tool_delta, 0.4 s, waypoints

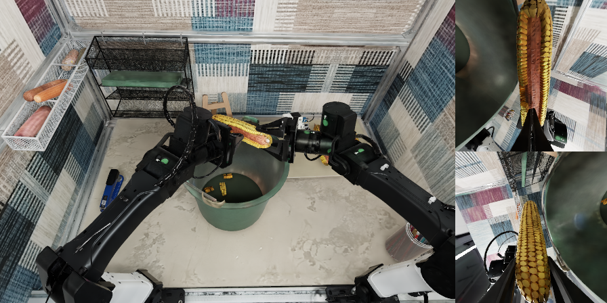R 93 534 468, -94 18 28, 11 96 -25, 47. L 33 530 466, 64 40 66, 10 -89 44, 0. Camera 885, 1 79 62, 100 -1 0

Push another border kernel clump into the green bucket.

R500500500500500500456 L499504497497500500500
